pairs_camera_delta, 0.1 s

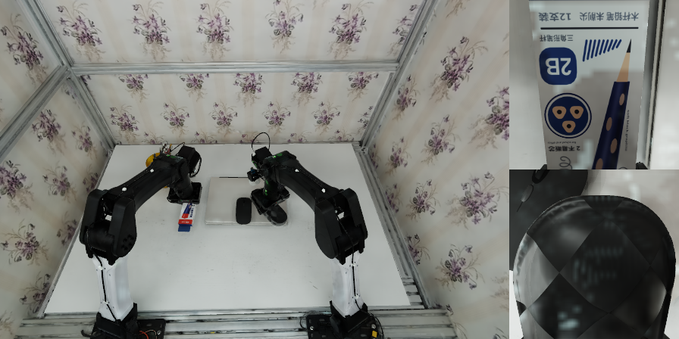R 47 129 919, -8 60 79, 80 -44 42, 63. L -232 116 954, 0 53 85, 100 3 -2, 46. Camera 876, 1 -64 -77

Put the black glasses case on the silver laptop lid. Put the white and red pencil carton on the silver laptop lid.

R: position x=+5 y=-20 z=+13 rotation rx=+0.8 ry=+7.5 rz=+7.4 grip=-13 | L: position x=+29 y=-15 z=+5 rotation rx=+0.8 ry=-1.5 rz=-0.5 grip=-11
